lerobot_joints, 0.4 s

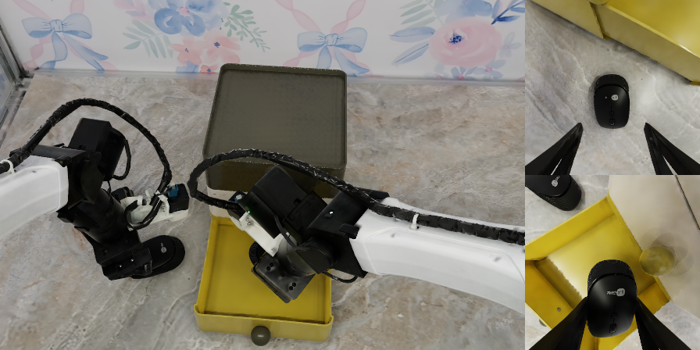R joints 53 100 70 -37 10 -3, 264 0 88, 36 20 -91, 78 -60 17, 59. L joints -9 91 57 -45 11 57, 295 226 60, 14 -23 -96, -91 -41 -4, 80. Camera -111 11 778, 61 3 -79, 4 -100 -1
{"right_j1.pos": 53.3, "right_j2.pos": 100.3, "right_j3.pos": 70.3, "right_j4.pos": -37.2, "right_j5.pos": 9.9, "right_j6.pos": -3.4, "right_grip.pos": 64, "left_j1.pos": -8.5, "left_j2.pos": 90.9, "left_j3.pos": 56.5, "left_j4.pos": -45.1, "left_j5.pos": 11.3, "left_j6.pos": 56.5, "left_grip.pos": 86}

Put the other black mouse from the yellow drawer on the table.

{"right_j1.pos": 53.6, "right_j2.pos": 98.7, "right_j3.pos": 71.4, "right_j4.pos": -39.7, "right_j5.pos": 11.1, "right_j6.pos": -2.2, "right_grip.pos": 58, "left_j1.pos": -8.5, "left_j2.pos": 90.9, "left_j3.pos": 56.5, "left_j4.pos": -45.1, "left_j5.pos": 11.3, "left_j6.pos": 56.5, "left_grip.pos": 88}
